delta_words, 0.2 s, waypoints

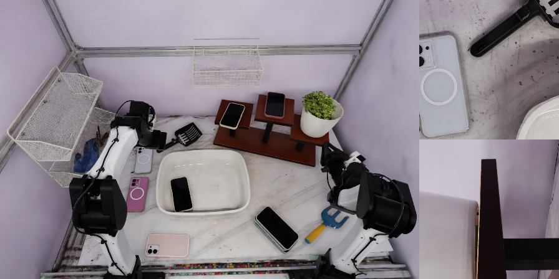R 458 725 560, -6 0 100, -1 100 0, 16. L -228 704 561, 1 90 44, 100 3 -8, 88. Camera 878, 0 77 64, 100 0 0

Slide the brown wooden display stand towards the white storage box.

R left 5 down 5 near 4 tipnear 1 cw 2 tipleft 1 close 16 L left 4 up 52 near 58 tipaway 8 cw 11 tipright 10 open 1
